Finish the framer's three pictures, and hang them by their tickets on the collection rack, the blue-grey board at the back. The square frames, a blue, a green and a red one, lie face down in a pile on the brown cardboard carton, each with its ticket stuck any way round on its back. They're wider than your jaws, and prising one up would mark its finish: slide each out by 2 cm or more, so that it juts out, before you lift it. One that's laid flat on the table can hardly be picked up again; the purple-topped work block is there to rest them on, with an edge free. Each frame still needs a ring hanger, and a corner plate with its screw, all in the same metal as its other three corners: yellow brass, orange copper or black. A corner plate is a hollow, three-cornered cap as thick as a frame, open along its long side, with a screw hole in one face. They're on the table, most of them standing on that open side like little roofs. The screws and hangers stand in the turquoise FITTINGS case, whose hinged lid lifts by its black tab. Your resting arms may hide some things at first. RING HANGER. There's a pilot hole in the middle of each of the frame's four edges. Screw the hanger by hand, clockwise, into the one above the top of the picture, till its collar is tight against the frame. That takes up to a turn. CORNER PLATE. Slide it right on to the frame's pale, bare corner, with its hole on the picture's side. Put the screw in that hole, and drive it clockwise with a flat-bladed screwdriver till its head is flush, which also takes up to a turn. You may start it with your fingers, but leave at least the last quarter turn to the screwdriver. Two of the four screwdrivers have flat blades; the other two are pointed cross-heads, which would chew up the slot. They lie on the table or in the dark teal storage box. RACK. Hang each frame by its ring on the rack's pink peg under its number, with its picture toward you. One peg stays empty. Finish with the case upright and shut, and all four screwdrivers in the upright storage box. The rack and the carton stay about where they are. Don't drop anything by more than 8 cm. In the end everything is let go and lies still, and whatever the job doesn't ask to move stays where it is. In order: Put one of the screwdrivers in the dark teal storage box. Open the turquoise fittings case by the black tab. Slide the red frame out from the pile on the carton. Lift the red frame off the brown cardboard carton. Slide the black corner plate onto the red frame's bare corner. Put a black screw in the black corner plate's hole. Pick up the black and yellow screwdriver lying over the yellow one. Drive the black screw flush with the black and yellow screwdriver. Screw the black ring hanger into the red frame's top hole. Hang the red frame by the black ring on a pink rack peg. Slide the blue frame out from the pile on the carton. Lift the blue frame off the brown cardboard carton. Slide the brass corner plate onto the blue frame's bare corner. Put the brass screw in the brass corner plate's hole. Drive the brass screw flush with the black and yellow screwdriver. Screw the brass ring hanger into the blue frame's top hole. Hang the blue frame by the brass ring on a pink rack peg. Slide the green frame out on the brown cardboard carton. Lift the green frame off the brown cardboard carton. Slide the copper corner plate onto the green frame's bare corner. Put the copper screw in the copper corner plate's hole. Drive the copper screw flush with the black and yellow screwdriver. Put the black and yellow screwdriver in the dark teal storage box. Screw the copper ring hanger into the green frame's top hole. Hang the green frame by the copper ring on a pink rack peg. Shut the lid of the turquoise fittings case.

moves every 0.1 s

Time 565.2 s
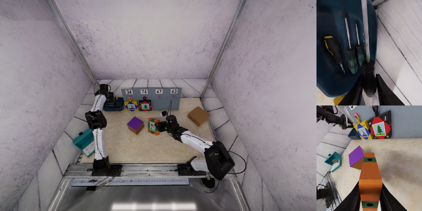C549 R497685360434552554575549545030 L385695443499579561499439579025

L514530498494500499490
L511538500496500500490
L505544498495499500490
L499544496496498500490
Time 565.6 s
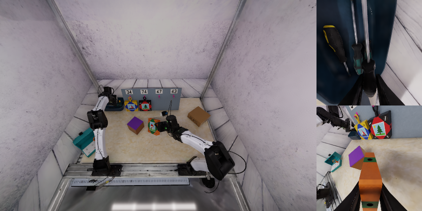C549 R497685360434552554575549545030 L389706441501583556500444583025

L497525500
L496512503
L496501505502498501518
L496499504502499502518
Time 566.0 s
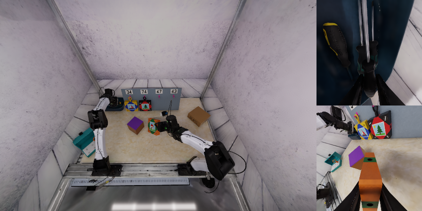C549 R497685360434552554575549545030 L389710441501583555500445583033

L497500502501499501517
L497501501
L497502500
L498503499
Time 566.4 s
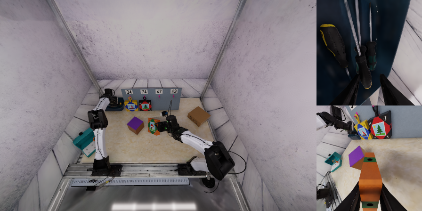C549 R497685360434552554575549545030 L389710441500583556500444583042

L499503499
L500503499
L500503499
L500503499
L500503499
L500503499
L501502499
L501503499
L501502499
L500502499
L500502499
hold
L501502499
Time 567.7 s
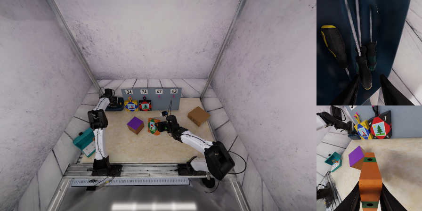C549 R497685360434552554575549545030 L389710441500583556500444583042

hold
hold
hold
hold
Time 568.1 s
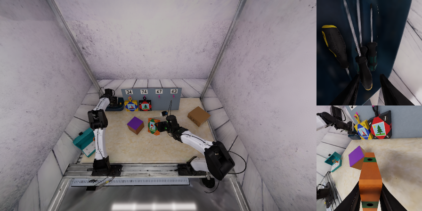C549 R497685360434552554575549545030 L389710441500583556500444583042

hold
L500491500
L500481499501500500500
L500472499
L500464500503500501500
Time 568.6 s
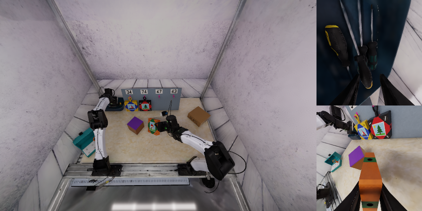C549 R497685360434552554575549545030 L389709441500583555500445583042

L502452500505503502500
L504444498505506502500
L503445492505514505500
L502447487505522507500
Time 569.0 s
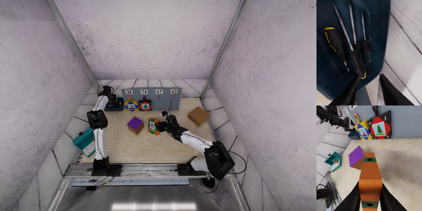C549 R497685360434552554575549545030 L389701441502583556505444582042

L497464464500532510500
L489475444496539513500
L481479424494542513500
L477475418495544513500
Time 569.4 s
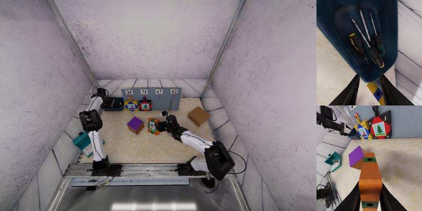C549 R497685360434552554575549545030 L384701422511589545536454581042

L480472414497544512500
L485471413499544511500
L491473411500545510486
L495474411502545510486
